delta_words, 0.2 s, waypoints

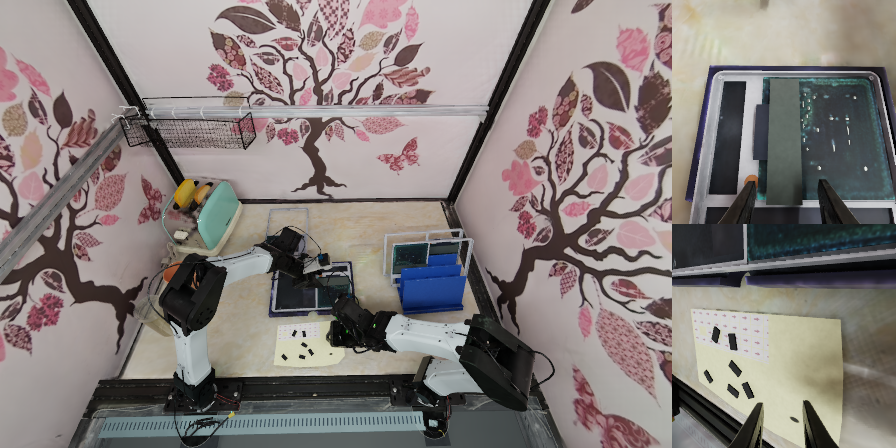R -18 849 266, -52 84 15, 86 51 10, 27. L -68 839 456, 65 76 4, 5 1 -100, 44. Camera 892, -1 77 64, 100 1 0

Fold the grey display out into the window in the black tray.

R near 1 tipaway 0 open 1 L right 1 down 11 away 2 tipaway 1
